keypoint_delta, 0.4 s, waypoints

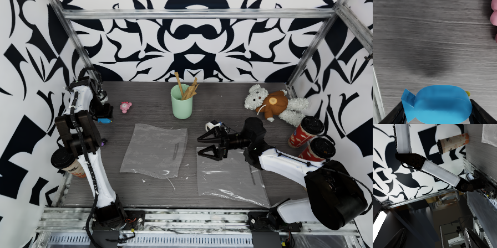R 53 618 300, -99 1 -17, 6 96 -28, 65. L -409 804 544, -1 100 7, 100 1 5, 65. Camera 854, 0 84 54, 100 0 0

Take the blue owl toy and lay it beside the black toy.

R500500500499496502500504499 L499533493495500478518503475
